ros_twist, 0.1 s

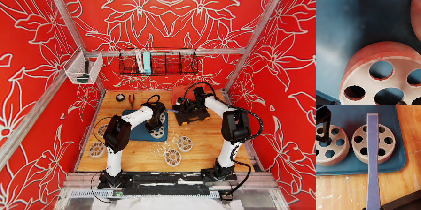R 387 -121 134, 14 74 -66, 99 -17 1, 12. L 296 65 55, 1 -2 -100, 50 -86 2, 59. Camera -143 45 865, 64 -2 -77, -5 -100 -2

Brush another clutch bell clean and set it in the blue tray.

right_twist: {linear: {x: 0.033, y: -0.095, z: -0.003}, angular: {x: 0.00, y: 0.00, z: 0.00}}
right_gripper: {position: 0.000}
left_twist: {linear: {x: -0.043, y: -0.067, z: 0.030}, angular: {x: 0.01, y: 0.03, z: -0.41}}
left_gripper: {position: 0.060}
